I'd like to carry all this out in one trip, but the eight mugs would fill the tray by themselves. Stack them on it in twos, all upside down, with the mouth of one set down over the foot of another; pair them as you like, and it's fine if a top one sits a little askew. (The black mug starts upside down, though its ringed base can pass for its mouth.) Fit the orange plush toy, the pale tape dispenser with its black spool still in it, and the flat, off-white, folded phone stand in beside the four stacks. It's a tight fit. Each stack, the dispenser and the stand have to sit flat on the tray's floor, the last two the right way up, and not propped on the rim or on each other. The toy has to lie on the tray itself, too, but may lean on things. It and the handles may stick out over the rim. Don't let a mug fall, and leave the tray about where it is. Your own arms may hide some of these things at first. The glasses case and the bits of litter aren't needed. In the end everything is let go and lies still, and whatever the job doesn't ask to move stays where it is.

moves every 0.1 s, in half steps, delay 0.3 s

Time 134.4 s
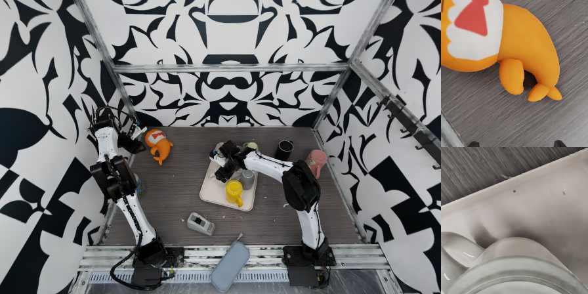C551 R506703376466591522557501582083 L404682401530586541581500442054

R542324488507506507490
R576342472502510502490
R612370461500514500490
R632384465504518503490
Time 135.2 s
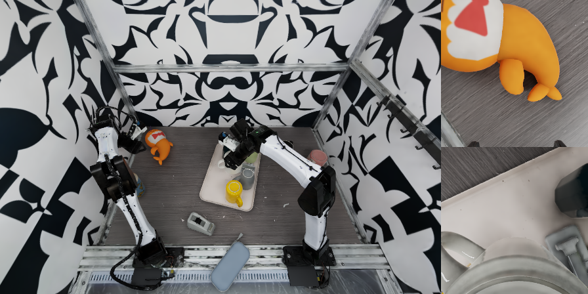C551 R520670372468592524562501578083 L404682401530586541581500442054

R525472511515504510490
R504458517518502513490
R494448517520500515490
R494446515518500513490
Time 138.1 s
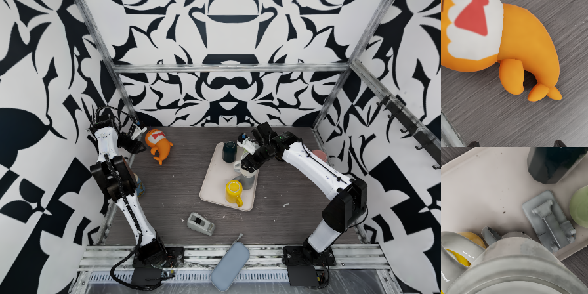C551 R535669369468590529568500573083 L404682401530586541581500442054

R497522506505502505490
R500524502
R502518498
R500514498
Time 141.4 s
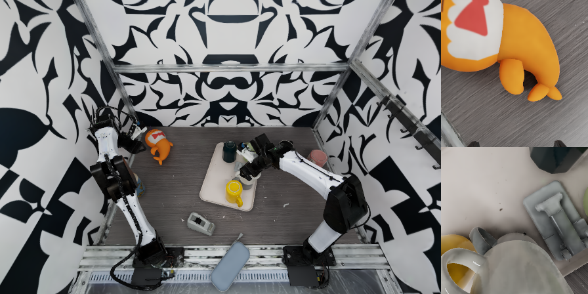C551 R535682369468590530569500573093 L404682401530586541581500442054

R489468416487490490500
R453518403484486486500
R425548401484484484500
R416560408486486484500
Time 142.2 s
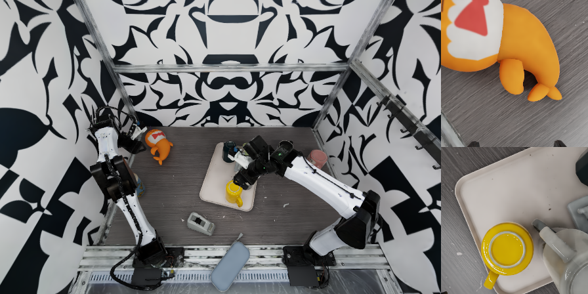C551 R523665348461588526558501581093 L404682401530586541581500442054

R420580419494492483500
R421574417496492485495
R421572417498494484495
R427562428500494486500
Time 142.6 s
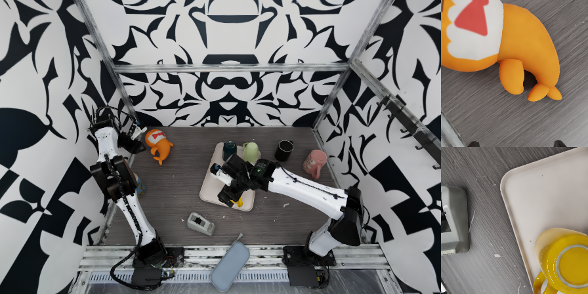C551 R507673333462591519550503586093 L404682401530586541581500442054

R432554436501496490500
R450546455501498490500
R462544467501500490500
R480536485504502488500
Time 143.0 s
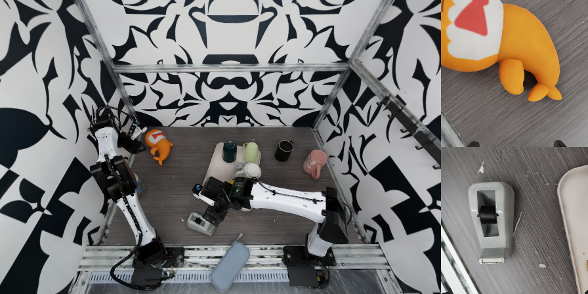C551 R494681318465593513543503590089 L404682401530586541581500442054

R494534497504502488500
R502530502504502488500
R505532505504502488500
R505532505504502488500
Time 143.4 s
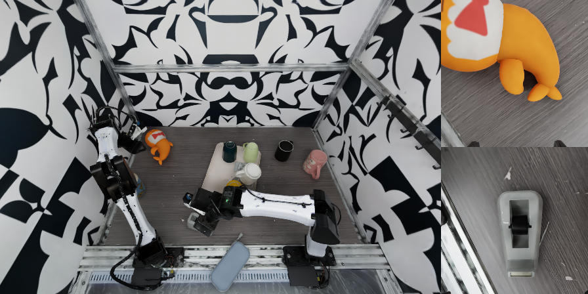C551 R487683312464593512541504591089 L404682401530586541581500442054

R505532505504502488500
R506528503503500490500
R504518501503500492500
R504508499
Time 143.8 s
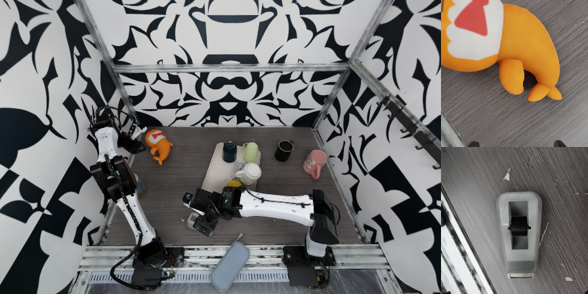C551 R487684312465593513542503591089 L404682401530586541581500442054

R504504499
R504502499
R504502499
hold
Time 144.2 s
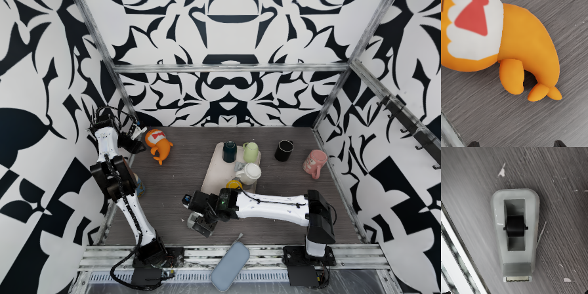C551 R487686312468594514542501591089 L404682401530586541581500442054

hold
hold
hold
R492530503498498500500
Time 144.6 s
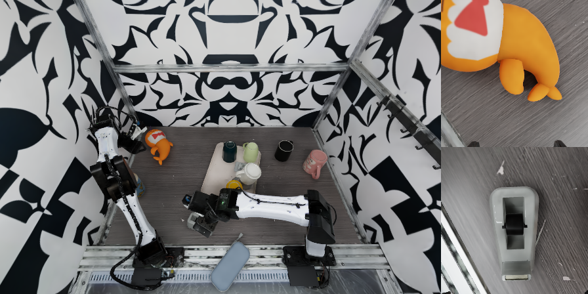C551 R488686312469594514542500591089 L404682401530586541581500442054

R483558508498496502500
R485558506
R483570508
R475566509497496504500
R473550508499496506500
R477554509497496504500
R481548509499496506500
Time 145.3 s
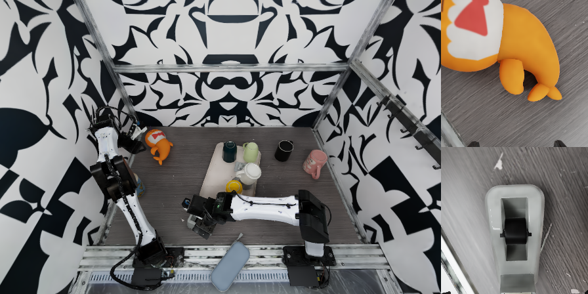C551 R486695313470595514542500591089 L404682401530586541581500442054

R481546509499496506500
R485546510
R489530509
R493526509
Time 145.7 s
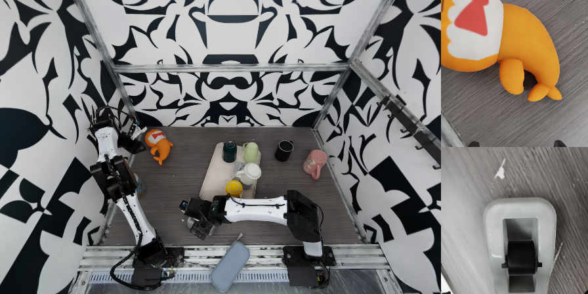C551 R483702313470594514542500591089 L404682401530586541581500442054

R495524509
R495528509
R497532508
R499530508
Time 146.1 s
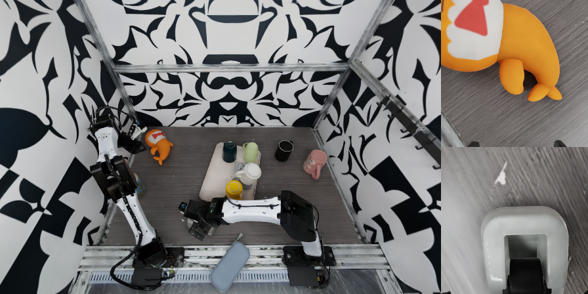C551 R480707314468594514541500591089 L404682401530586541581500442054

R499528508
R499524508
R501520506
R503516506
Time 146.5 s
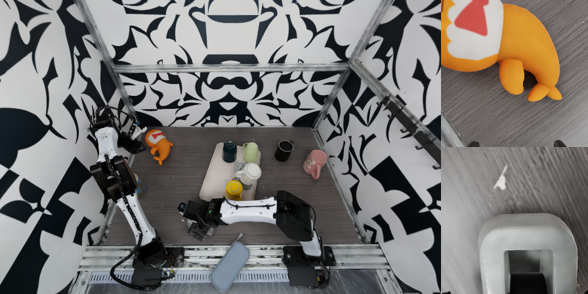C551 R479709314468594514541500591089 L404682401530586541581500442054

R505512507
R505512505
R505512505
R506510503
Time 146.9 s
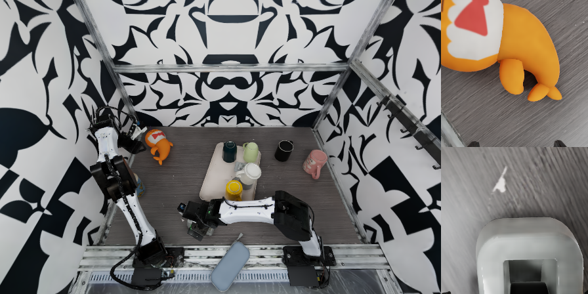C551 R479711315468594515541500591089 L404682401530586541581500442054

R502506502
hold
hold
hold
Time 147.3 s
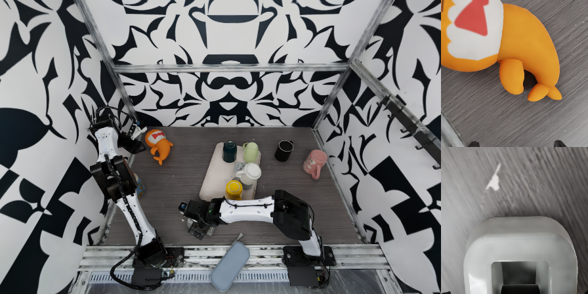C551 R480712316468594514541500591089 L404682401530586541581500442054

R500502500498500498460
R502502500498500498460
R502500500500500498460
R500498498500500498460
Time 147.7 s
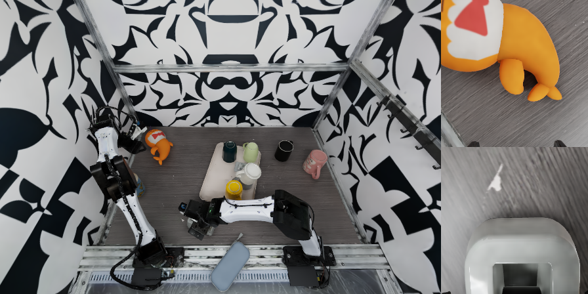C551 R479712316467594513540501592089 L404682401530586541581500442054

R500498498500500498460
R500498498500500498460
hold
hold
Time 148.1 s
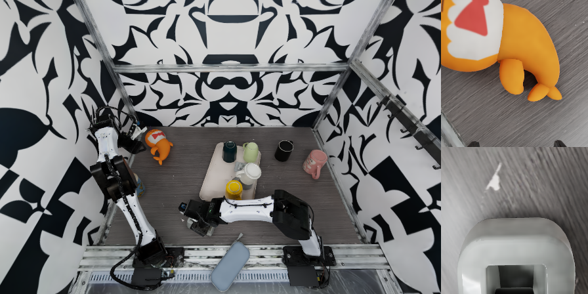C551 R479712316468594513540501592059 L404682401530586541581500442054

hold
hold
hold
R496460501499500504490
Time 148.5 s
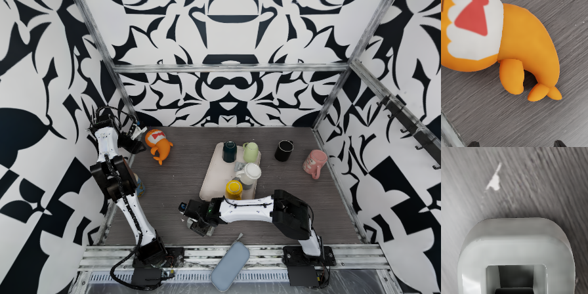C551 R479712316468594513540501592059 L404682401530586541581500442054

R490422503501500508490
R483386522503502510490
R468354540506504517490
R452368586509510523490
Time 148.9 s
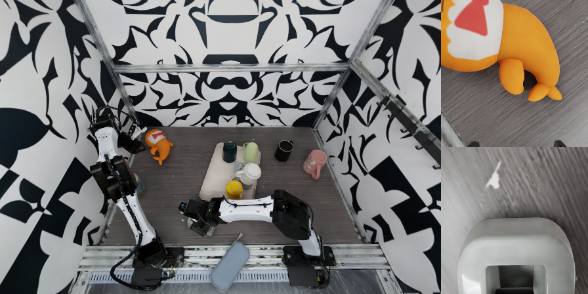C551 R480712315470595512540501592059 L404682401530586541581500442054

R449404626511514524490
R454446647509516519490
R455480651508516515490
R460486644508514513490
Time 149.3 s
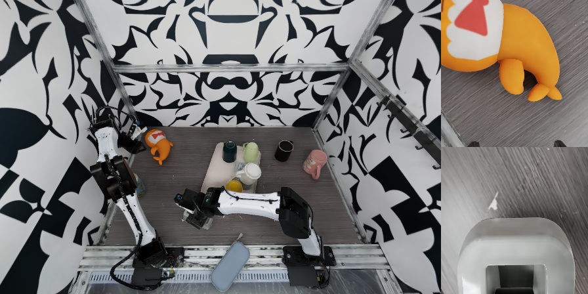C551 R477699319469594513541501591059 L404682401530586541581500442054

R461470640510512515490
R487454638510514515490
R520450638508516513490
R566456620505516507490
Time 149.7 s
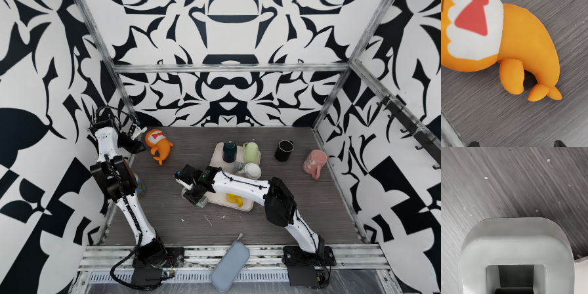C551 R471699346467592520553501585059 L404682401530586541581500442054

R595464606502514502490
R609468591500514500490
R614460580500512502490
R599436574505510507490
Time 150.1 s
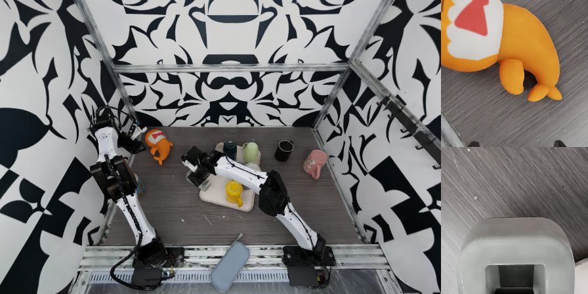C551 R477699367469592523562501579059 L404682401530586541581500442054

R587418570511508512490
R561410559514504514490
R544416546513502512490
R516426528513498512490
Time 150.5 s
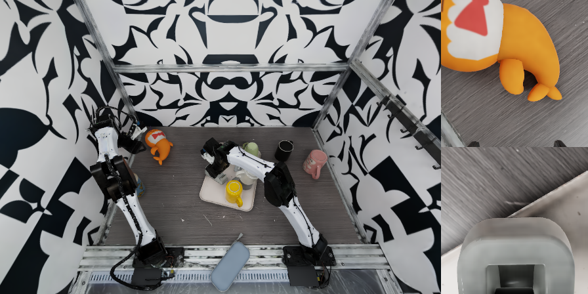C551 R498706380480596518569501572059 L404682401530586541581500442054

R498430516512496514490
R484428512514496516490
R482428514516496516490
R482428514516496516490
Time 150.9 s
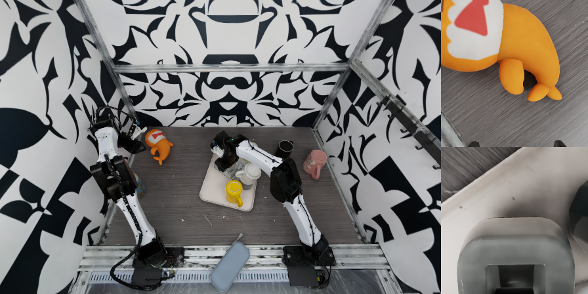C551 R508704385482597518572500569059 L404682401530586541581500442054

R482428514516498516490
R484430514516498514490
R486442514515498512490
R490464511509500507490
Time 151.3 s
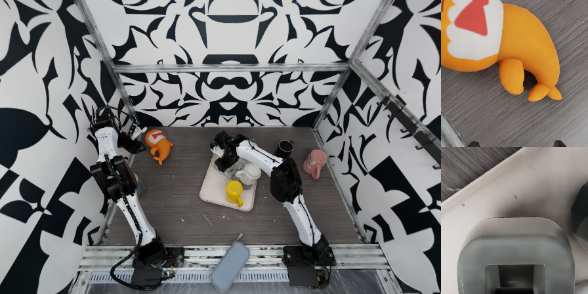C551 R508703385481597518571501570059 L404682401530586541581500442054

R495490507
R497506504
R497508504
R498508502
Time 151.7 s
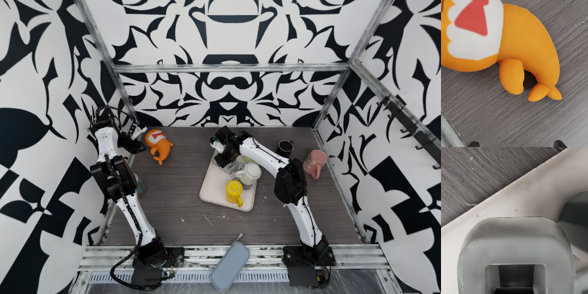C551 R506694387475594524571501571059 L404682401530586541581500442054

R498508502
R500512500
R500512500
R502514500
R502514500
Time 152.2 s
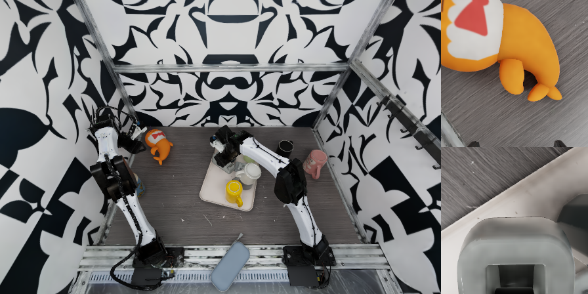C551 R506693387475594525571500571059 L404682401530586541581500442054

R502514500
R502514500
R502510498
R502504498
hold
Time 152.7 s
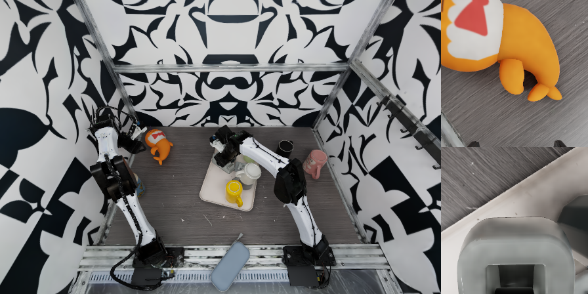C551 R505693387475594525571500571059 L404682401530586541581500442054

hold
R502528500
R500548500
R500552498500500500490
R500552498
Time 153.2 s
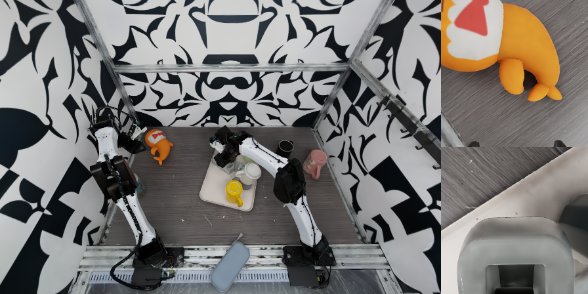C551 R505694387475594524571501571059 L404682401530586541581500442054

R497542504
R495538505
R497534504
R498526502
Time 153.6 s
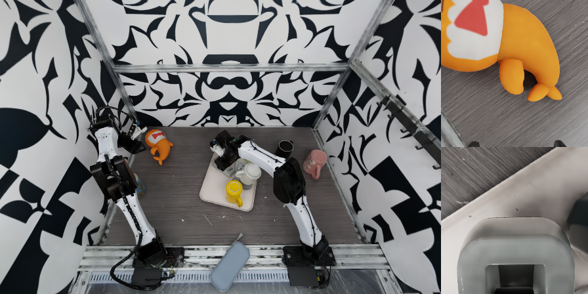C551 R506702386476594523571501571059 L404682401530586541581500442054

R500524498
R499524496
R501528492
R503528490
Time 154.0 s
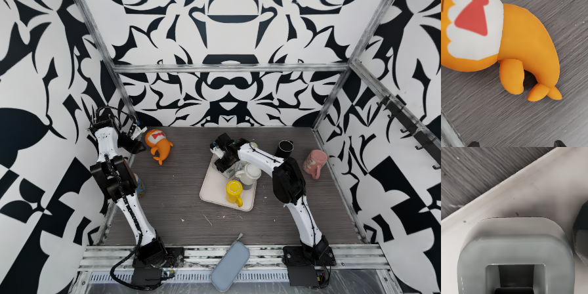C551 R506705387475594524571501571059 L404682401530586541581500442054

R503526492
R501520492
R501510496
R499506496
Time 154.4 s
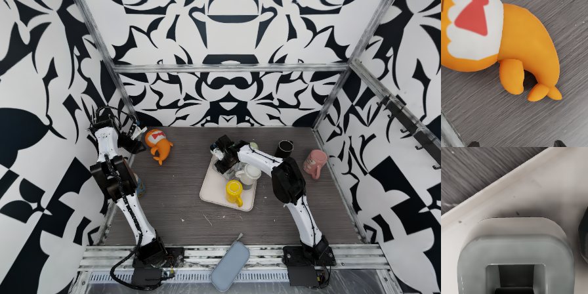C551 R506709386475594524571501571059 L404682401530586541581500442054

R501504496
R501504494
R501506494
R501502494
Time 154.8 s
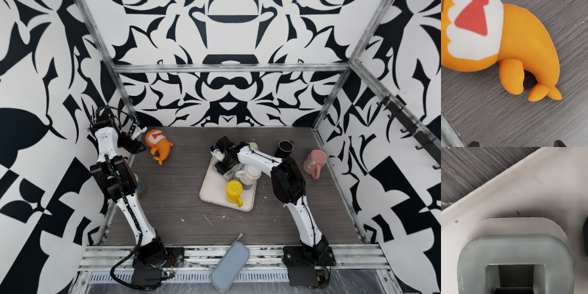C551 R506710386475594524571501571059 L404682401530586541581500442054

R499498496
R498494498
R496494499
R496494499
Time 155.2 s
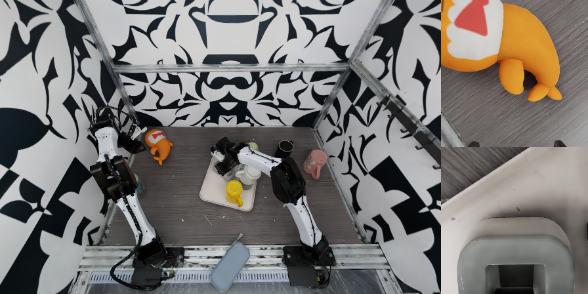C551 R506711386476594523571501570059 L404682401530586541581500442054

R498494498
R498494500
R496494499
R498494500
R498494500
R498494500
R498494500
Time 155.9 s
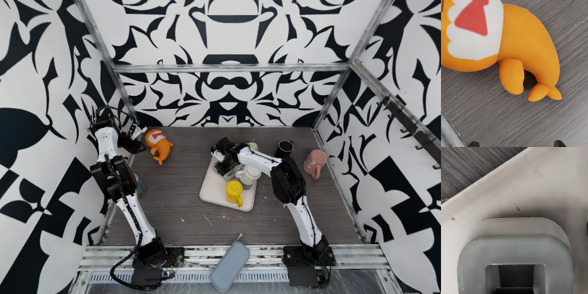C551 R506711386476594524571501570059 L404682401530586541581500442054

R498494500
R498494500
R498496500
R498496500
R500496500
R503496505
R505496505
R505496505
R503496505500500500514 L503518508
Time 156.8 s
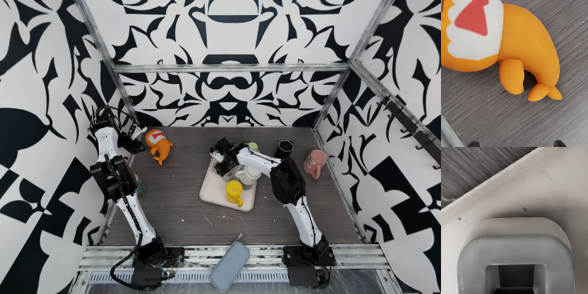C551 R505711385476594524571500571059 L404682401530586541581500442054

R501496504500500500509 L506534517
R500496502500500500508 L507546521500500502500
L509552525
R512484489 L508550527
R521460479 L506550527
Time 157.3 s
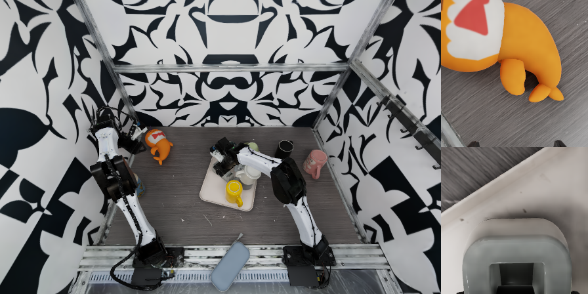C551 R505710385475593525570500571069 L404684402530586541581500442054

R530424470 L505554523
R535398464 L505558521
R544384462 L507558519
R550384456495500495500 L507556521
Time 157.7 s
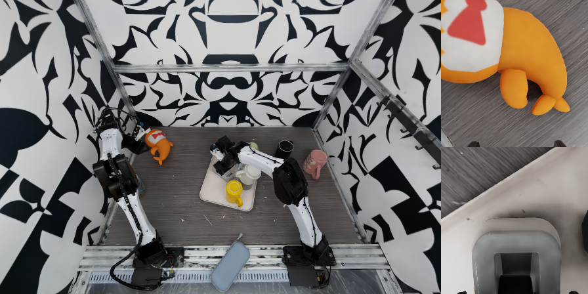C551 R506705385474593526570500571068 L406687405529586543581502441054

R572398461493502493500 L507556519
R593410468493504493500 L507554519
R621436488497508494500 L509556519
R635454504503512496500 L509556519
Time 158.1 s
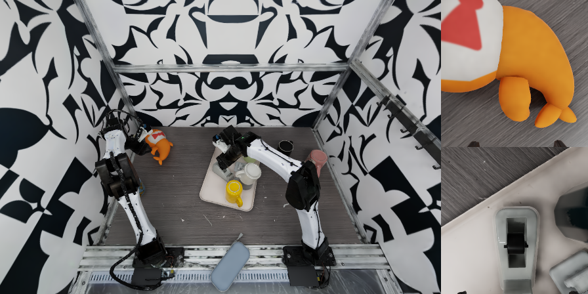C551 R509682381471591529571500571068 L407692407529586542581502441054

R642480507505512497500 L509556519
R642498509506512499500 L509556519
R636514510510510503500 L508556517
R632520512511510506500 L508558517
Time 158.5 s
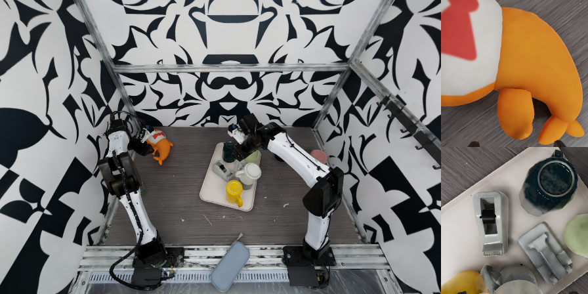C551 R524667381470589535575499567068 L408696409529586543581502441054

R630528512515508506505 L506548513
R626530511517508508505 L503540508
R622538507519508509507 L501532504
R622542507519506509500 L500528502
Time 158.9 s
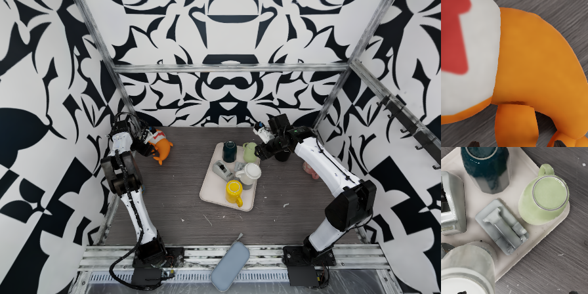C551 R552664381473586544582497557069 L410701412529586542581502441054

R620542506521506509505 L500530502
R620544506521504509500 L502530500
R621544504521504511505 L502528500
R619542504521502511500 L502518498
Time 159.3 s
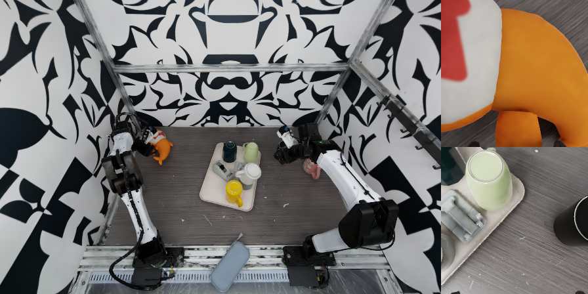C551 R576668381474580554588497547077 L410702413529586543581502441054

R617542502521502511506 L500506500
R617542500521502511500
R615544498521502511506
R615550499521502511500
